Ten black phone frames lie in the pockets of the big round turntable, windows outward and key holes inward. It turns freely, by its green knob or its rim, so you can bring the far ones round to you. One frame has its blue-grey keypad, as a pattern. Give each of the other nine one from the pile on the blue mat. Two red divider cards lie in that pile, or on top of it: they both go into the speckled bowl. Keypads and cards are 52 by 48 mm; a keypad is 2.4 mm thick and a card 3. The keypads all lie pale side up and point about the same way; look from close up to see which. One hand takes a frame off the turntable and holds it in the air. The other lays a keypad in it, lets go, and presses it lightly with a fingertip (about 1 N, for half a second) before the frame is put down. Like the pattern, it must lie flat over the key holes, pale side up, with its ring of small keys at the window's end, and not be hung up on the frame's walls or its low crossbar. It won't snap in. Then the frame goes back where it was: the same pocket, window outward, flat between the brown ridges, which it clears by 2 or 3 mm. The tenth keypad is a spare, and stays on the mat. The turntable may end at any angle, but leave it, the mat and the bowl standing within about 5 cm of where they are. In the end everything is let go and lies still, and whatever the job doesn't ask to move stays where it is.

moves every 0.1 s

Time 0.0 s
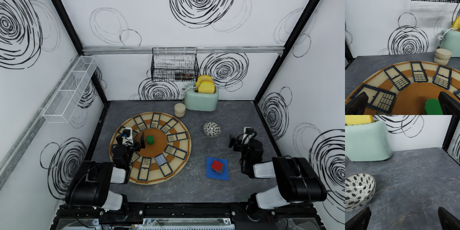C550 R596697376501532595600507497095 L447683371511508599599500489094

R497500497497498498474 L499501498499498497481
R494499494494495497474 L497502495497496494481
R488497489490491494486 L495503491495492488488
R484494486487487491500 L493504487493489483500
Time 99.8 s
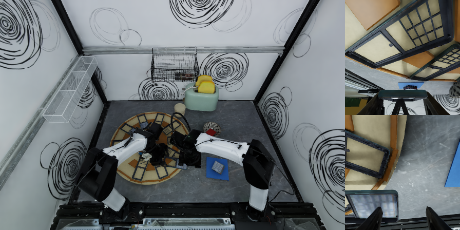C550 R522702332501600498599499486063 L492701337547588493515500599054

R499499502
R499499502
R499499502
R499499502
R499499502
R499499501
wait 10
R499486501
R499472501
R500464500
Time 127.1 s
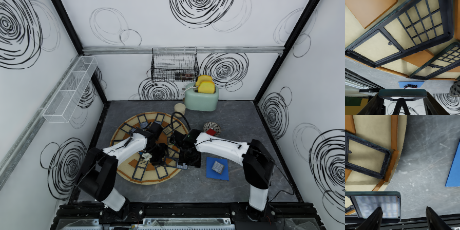C550 R521702332501600498599499486063 L492701337547588493516499599054

R500463500
R502461498 L497501501
R514473493 L486502502501495502490
R524484490497500498500 L476502502501491502490
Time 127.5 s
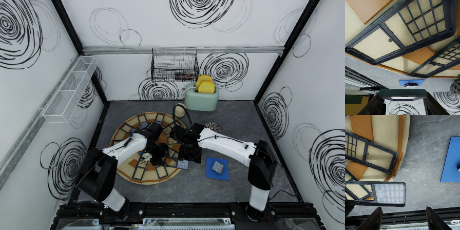C550 R521691334498600502599502485063 L492700337549587493515499599054

R533493488497500498500 L462504502501487502490
R539498487496499498500 L453507502500483503490
R537500488497498498500 L452508502500483503490
R528502492497493499500 L453508501500483503490
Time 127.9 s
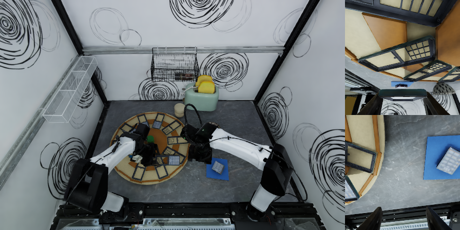C550 R533690332500600501599500483063 L480699338550587503498497600054

R521504494498488500500 L452508500499483503490
R516505495498485500500 L453509499499484503490
R514507497498482501500 L453509498499485503490
R512507498498480501500 L453510497499485502490
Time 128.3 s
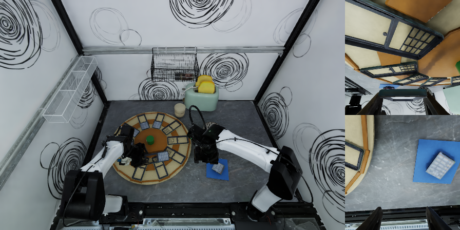C550 R540692332501600500600499495063 L465700339548587514478496598054

R511508499498479501500 L454509496499486502490
R510509499498478501500 L454509496499486502490
R510509499498478501500 L456508495498486501490
R510509499498479502500 L458508495498486501490
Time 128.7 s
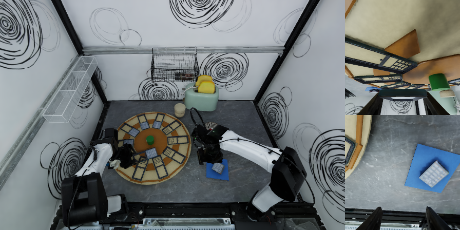C550 R545695333502600500599498514063 L450700340544587524460495592054

R510509499499478502500 L458508495498486500490
R510509499499478502500 L458508495499486500490
R508508500499478502500 L459508495498487500490
R509509501498477502500 L459512496498486500490
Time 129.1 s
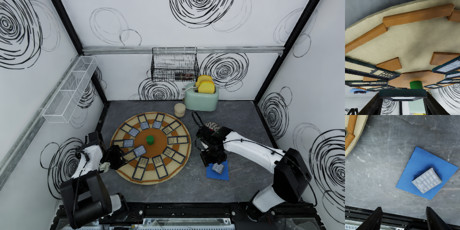C550 R549697334501600501595498532063 L436700340538587532445494583054

R511510501498476502500 L458514497498486499490
R509509499498478501500 L464513499499487499490
R510510499498476502500 L475523501500493500490
R511511500499473502500 L486533503
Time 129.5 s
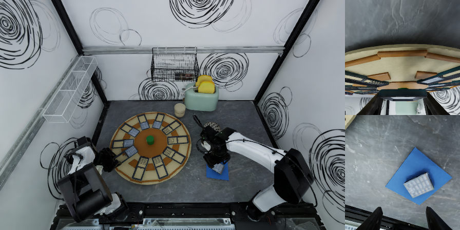C550 R554701335502600500587498550063 L426704339535587536434496575054

R515514501498471502500 L493531502
R515514501498470502500 L495523499
R513514502498468502500 L495510501
R511513502499469503500 L495507500
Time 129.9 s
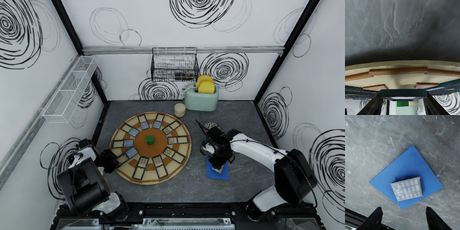C550 R560705336503600500574498568063 L425709340536586536435496576054

R506509500499475503500 L497508498
R501510499499482503500 L497508497
R497510499499488503500 L498507497
R497512498498492503500 L499506497
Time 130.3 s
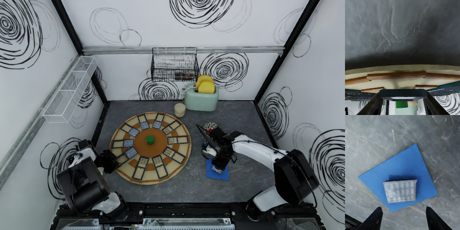C550 R564708337503600502559497581063 L425710340535586536435495575054

R497512497497495503500 L500503498
R497512497497496503500 L500502498
R496513495497496502500
R497514495496496502500
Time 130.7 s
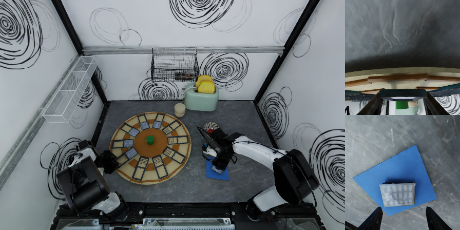C550 R564710338502600504556496583063 L425711339535586536435495575054

R496513494496497502500
R496510495496498502500
R496508494495498502500
R496506494495499502500
